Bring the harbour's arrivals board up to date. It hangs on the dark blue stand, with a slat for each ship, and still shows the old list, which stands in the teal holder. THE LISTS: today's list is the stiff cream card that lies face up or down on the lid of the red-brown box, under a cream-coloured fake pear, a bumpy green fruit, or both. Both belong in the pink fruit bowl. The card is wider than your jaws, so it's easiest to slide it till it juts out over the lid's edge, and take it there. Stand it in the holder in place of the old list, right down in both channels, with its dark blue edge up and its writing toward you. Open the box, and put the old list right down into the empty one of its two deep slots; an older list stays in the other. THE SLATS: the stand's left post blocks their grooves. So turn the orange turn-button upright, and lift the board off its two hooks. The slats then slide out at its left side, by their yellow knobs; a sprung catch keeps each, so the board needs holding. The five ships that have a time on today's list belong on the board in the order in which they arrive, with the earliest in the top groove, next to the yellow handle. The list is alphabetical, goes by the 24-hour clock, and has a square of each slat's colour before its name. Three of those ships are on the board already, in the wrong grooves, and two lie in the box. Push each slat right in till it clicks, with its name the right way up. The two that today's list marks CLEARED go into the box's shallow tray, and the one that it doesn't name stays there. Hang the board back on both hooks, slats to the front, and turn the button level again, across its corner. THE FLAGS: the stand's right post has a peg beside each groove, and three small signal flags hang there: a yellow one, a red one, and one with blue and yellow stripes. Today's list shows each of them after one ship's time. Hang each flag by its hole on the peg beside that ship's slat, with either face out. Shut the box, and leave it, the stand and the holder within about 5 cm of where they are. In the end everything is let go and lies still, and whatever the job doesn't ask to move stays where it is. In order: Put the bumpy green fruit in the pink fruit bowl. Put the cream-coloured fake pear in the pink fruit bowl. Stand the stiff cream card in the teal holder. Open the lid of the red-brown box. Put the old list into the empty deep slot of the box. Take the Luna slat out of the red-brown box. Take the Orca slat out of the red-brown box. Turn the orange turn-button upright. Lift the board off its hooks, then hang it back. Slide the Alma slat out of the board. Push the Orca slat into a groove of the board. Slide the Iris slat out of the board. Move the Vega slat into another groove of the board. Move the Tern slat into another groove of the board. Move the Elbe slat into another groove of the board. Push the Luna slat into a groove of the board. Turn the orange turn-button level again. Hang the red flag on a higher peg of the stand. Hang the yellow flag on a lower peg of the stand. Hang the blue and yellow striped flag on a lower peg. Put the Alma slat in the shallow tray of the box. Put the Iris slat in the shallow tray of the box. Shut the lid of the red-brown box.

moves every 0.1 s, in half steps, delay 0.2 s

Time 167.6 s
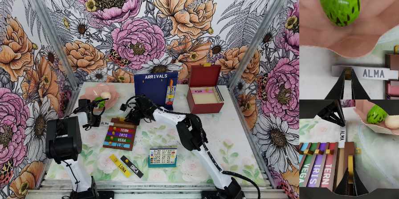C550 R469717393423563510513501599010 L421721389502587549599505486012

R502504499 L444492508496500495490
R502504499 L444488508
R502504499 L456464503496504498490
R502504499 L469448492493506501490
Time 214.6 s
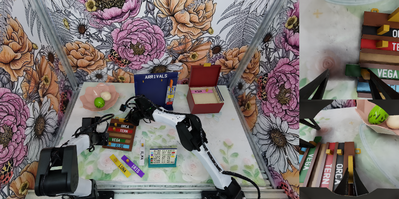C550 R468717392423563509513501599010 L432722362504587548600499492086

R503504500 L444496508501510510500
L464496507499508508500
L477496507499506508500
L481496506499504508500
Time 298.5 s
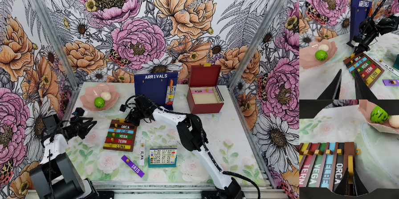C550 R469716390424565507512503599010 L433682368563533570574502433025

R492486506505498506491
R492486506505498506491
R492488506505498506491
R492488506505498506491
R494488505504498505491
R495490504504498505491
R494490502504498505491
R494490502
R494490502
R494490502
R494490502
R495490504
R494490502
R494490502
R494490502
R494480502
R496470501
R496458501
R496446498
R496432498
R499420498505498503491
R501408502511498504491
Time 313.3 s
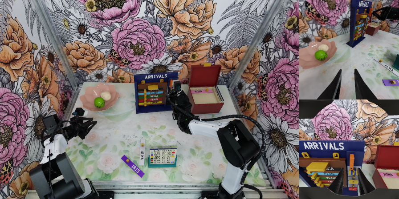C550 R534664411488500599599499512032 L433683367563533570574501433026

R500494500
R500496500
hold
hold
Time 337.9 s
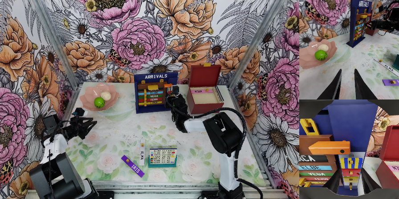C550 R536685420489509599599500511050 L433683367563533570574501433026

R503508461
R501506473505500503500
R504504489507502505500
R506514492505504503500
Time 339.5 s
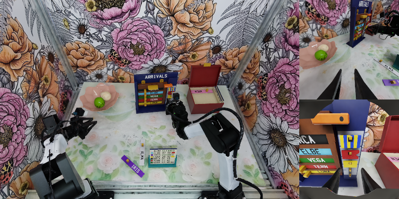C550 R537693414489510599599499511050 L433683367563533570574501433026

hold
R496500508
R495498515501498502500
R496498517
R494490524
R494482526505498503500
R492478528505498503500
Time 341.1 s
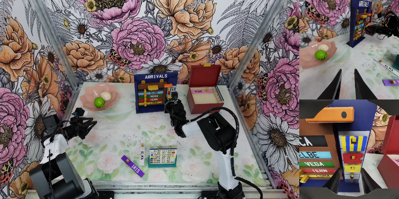C550 R536693418489509599599500511050 L433683367563533570574501433026

R500496506
hold
hold
hold
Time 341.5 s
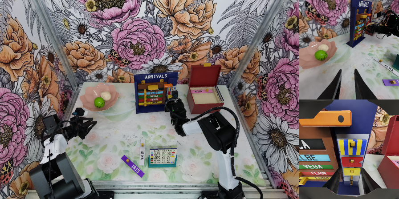C550 R536693419489509599599500511050 L433683367563533570574501433026

hold
hold
R500498500502500499495
R500498500502500499495
R500498500502500499492
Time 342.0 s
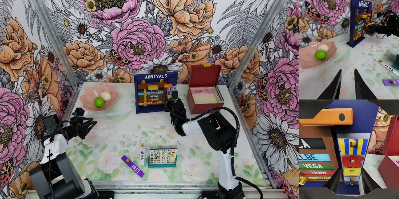C550 R536693419488509599599500512049 L433683367563533570574501433026

R501498502501500502492
R500498500501500502492
R500498500501500502492
R497498500501500502492
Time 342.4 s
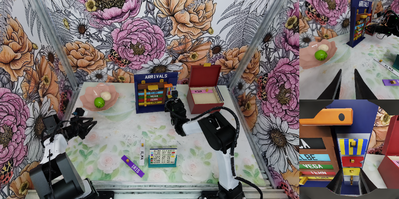C550 R536693419488509599599500512039 L433683367563533570574501433026

R497498500501500502492
R500498500501500502495
R500498500500500500495
R500494500500500500506
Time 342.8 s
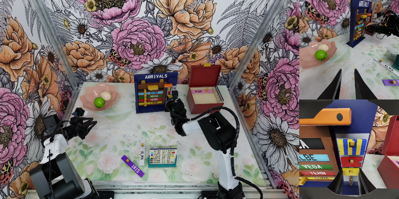C550 R536693419489509599599500511035 L433683367563533570574501433026

R499490498
R500486500
R500480500
R500482500
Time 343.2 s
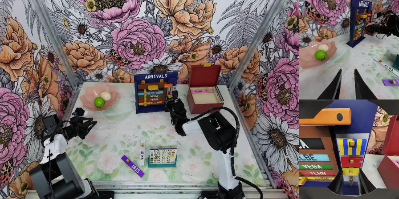C550 R536693419489509599599500511035 L433683367563533570574501433026

R500482500
R502482499
R502482499
R502482499
R499482498
R500482497
R502482499
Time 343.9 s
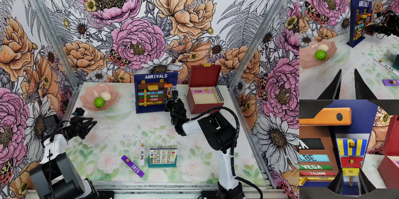C550 R536693420489509599599500511035 L433683367563533570574501433026

R502482499
R500486500
R500492500
R500494500
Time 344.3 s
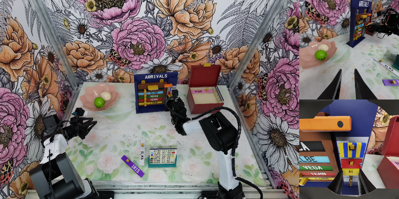C550 R536691419489510599599499511035 L433683367563533570574501433026

R500494500
R500494500
R500496500
R500494500
R500496500
R500496500
R500496500
R500496500
R500496500
R498496491
R497494484
R499494477
R500494469
R500496466
R501494465
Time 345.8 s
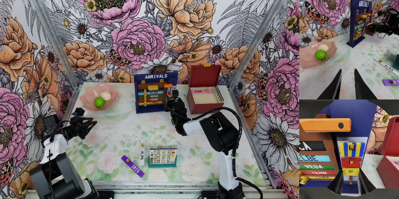C550 R536691418488511599599499512035 L433683367563533570574501433026

R504528471
R508564475495502497500
R510602481492502496500
R510634484489502493500
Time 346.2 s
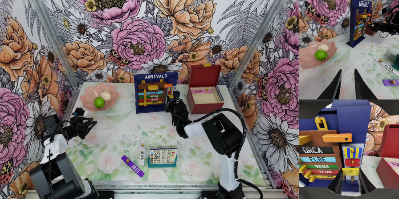C550 R536686415487505599599501513035 L433683367563533570574501433026

R509642489486502493500
R511628491485502492500
R510590499490504495500
R508568504492504496500
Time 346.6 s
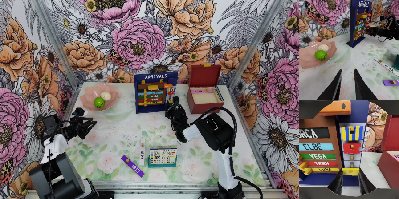C550 R536698413487505599599501513035 L433683367563533570574501433026

R505560509492502496500
R503554513490502495500
R504550515490502495500
R504554515489502493500
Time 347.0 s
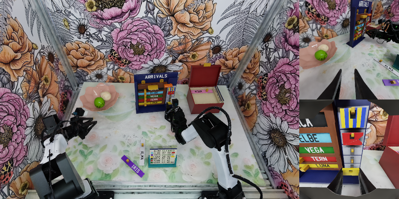C550 R536702414487505599599501513035 L433683367563533570574501433026

R506560510486502493500
R505566503485502492500
R507568499485500492500
R506568498484500493500
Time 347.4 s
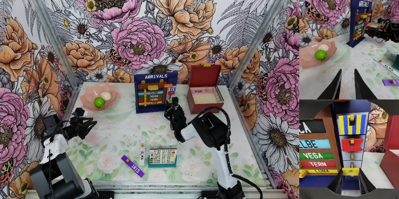C550 R536699416487502599599502512035 L433683367563533570574501433026

R506568498484500493500
R506568498485502492500
R506562498485502492500
R504542499490500495500
R502514499
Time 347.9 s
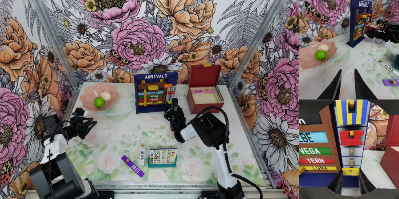C550 R536703416488504599599501512035 L433683367563533570574501433026

hold
hold
hold
hold
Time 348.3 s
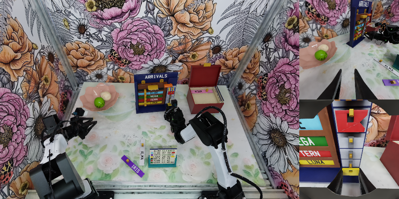C550 R537708416488509599599499512035 L433683367563533570574501433026

R498496501498500501500
R498496504
R498496504
R498492504
R500490506
R498488507
R498488504
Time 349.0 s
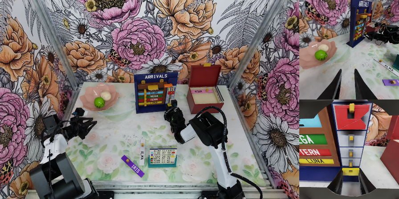C550 R537709416488511599599499512035 L433683367563533570574501433026

R500490503
R501492502
R500494500
R500494500
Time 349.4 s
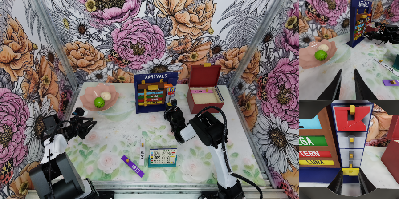C550 R537709417488511599599500512035 L433683367563533570574501433026

R500492500
R500492500
R500492500
R500494500
R500494500
R500494500
R500494500
R500494500
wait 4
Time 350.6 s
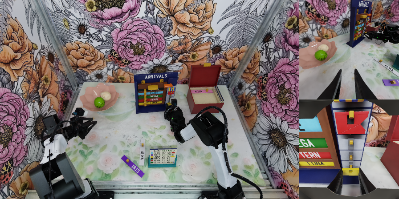C550 R537708417488510599599500512035 L433683367563533570574501433026

R500502503
R498502504
R500502506
R499502508
R498504507
R500506506
R497508503
R497508503
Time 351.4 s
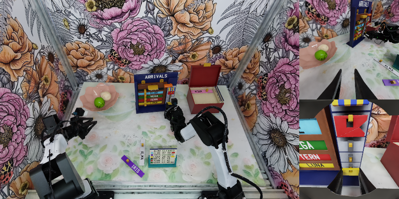C550 R537707417488509599599500512035 L433683367563533570574501433026

R497508503
R498508501
R498506501
R498506501
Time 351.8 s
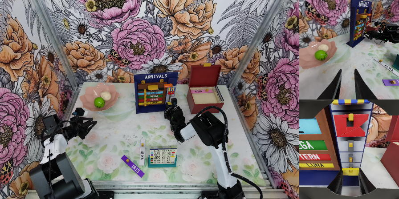C550 R537707418488510599599500512035 L433683367563533570574501433026

R500506503
R500506503
R500504506
R498506507
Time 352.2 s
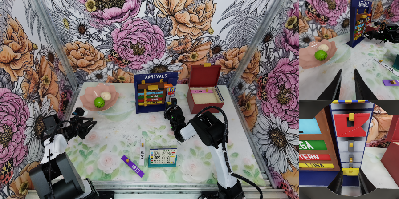C550 R537707418488510599599500512035 L433683367563533570574501433026

R499506508
R499506508
R500506506
R500506503
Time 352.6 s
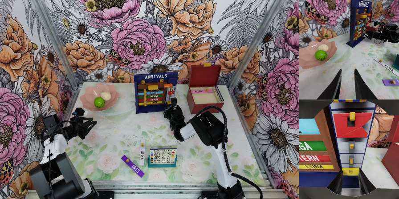C550 R536707419488510599599500512035 L433683367563533570574501433026

R501506502
R501506502
R500506500
R502506499
R502506499
